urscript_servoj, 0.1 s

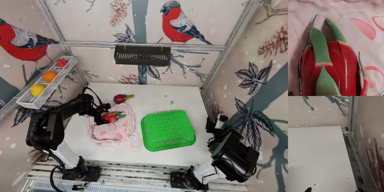R joints -46 94 23 58 -41 -8, 335 -491 128, 98 -7 -20, -7 -100 -1, 43. L joints 6 101 62 -40 39 74, 345 232 73, 19 -60 -78, -95 -32 1, 90. Camera -55 -59 814, 64 4 -77, 6 -100 0
servoj([-0.7952, 1.6400, 0.3958, 1.0086, -0.7241, -0.1465]) # right
rq_move(132) # right
servoj([0.1029, 1.7668, 1.0736, -0.6906, 0.6776, 1.2845]) # left
rq_move(2) # left

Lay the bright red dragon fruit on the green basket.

rq_move(130) # right
servoj([0.0493, 1.8204, 1.0258, -0.5251, 0.6425, 1.1966]) # left
rq_move(0) # left
